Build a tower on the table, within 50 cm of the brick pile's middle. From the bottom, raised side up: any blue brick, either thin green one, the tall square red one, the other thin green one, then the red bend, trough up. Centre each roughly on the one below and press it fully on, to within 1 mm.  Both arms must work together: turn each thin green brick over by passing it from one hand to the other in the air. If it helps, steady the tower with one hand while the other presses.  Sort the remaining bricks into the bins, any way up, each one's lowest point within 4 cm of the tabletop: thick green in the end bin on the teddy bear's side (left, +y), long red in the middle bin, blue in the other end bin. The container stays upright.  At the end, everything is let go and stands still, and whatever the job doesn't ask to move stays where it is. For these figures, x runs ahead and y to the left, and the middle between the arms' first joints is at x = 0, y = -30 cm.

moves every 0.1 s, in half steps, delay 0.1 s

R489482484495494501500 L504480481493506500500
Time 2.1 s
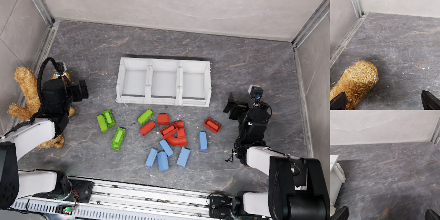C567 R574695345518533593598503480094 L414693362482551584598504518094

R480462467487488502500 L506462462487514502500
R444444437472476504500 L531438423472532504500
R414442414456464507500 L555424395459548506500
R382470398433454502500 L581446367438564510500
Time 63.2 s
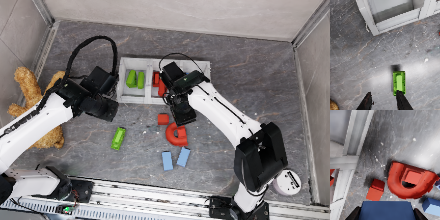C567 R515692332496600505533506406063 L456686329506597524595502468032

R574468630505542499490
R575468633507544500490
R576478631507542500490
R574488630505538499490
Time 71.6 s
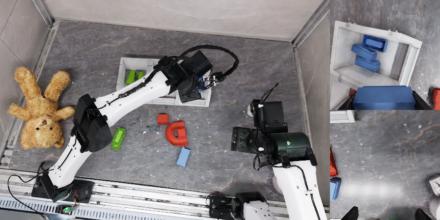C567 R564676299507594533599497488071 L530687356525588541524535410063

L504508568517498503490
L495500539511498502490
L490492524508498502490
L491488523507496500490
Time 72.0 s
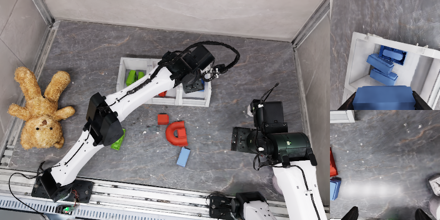C567 R564676299507594533599497488070 L533690365525585546523541412063

L491488523507496500490
L491490523507494500490
L491494520505496499490
L495496516
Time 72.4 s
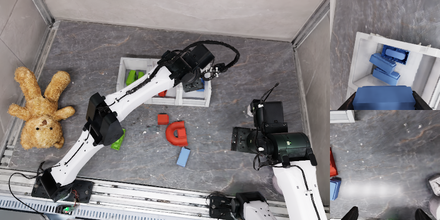C567 R564676299507594533599497488070 L532689366525584548524542413063

L498498511
hold
L504502498
L502502497
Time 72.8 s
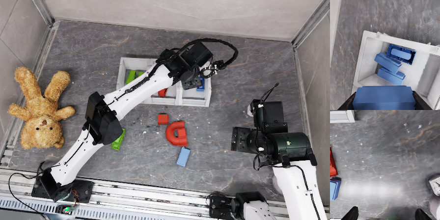C567 R564676299507594533599497488070 L532688368525583550525544414063

L500502496
L500496496
L502496497
L500494496
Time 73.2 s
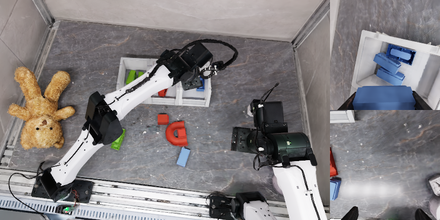C567 R564676299507594533599497488070 L532689368524584549525544414063

L502490497
L502490497
R473514498498502503500 L509488477
R447528495493504508500 L516484461499502497490
R402550489483512513493 L513494466
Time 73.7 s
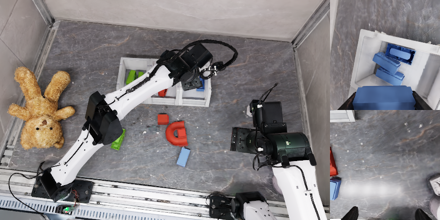C567 R562677298506595532599497489070 L532691367523584549525543413063

R377562488474524520493 L514494476
R359570487467536517488 L512506491505498491490
R357574487464548514491 L508520502505498491490
R358580486467550508495 L509522505505496491490
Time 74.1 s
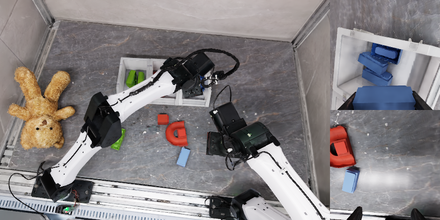C567 R543687295502599516599499489058 L533697362522586546521542412063

R360578489472552504500 L511514509506496490490
R390568498485544503500 L513496510509496489490
R418558505492538502500 L511488509509496489490
R454530508497528505500 L509478508506496490508
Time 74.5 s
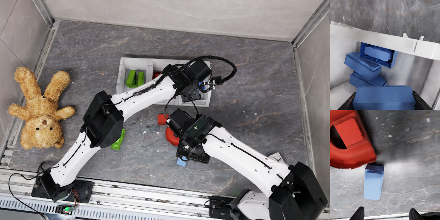C567 R524702293507600499596493474056 L532704362522586546521542412063

R474510508500520504500 L508470507506496490500
R485498505500512504500 L508464507505498491514
R489496503499508502500 L507464504505498491508
R490496501499506502500 L503450502504498493500
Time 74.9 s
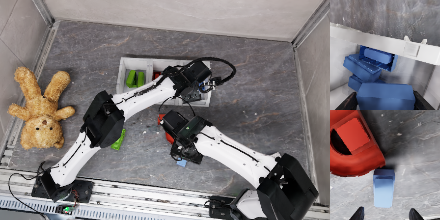C567 R520705294505600498594495466056 L533705363523585547522543412071

R493496500 L504438500503498495500
R494498499 L503412499501498494500
L504392498501498494500
L500418496
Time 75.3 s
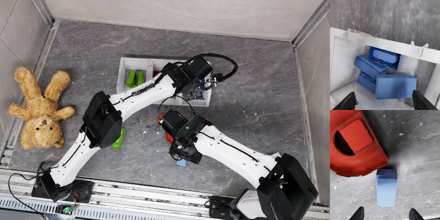C567 R519704294504600498593496464056 L534697364525583549523544413072

L493460491
L487502487492498505500
L488512488492498505500
L493508491495498504500
